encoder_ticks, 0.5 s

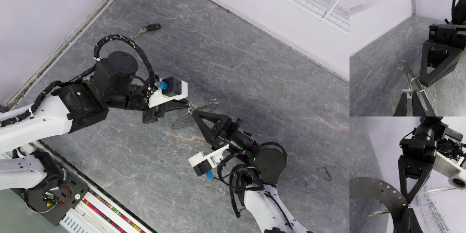R joints 30 123 59 78 -61 -70, 339 62 175, -2 99 11, 14 -11 98, 2. L joints -17 76 43 3 32 21, 341 108 179, 54 -72 -43, -81 -58 -6, 6. Camera 169 7 769, 22 16 -96, 58 -81 0
2388,3451,2717,2939,1359,1257,2,1858,2908,2540,2078,2409,2285,6

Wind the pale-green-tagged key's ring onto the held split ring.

2388,3451,2717,2939,1359,1257,0,1857,2908,2541,2077,2409,2283,0
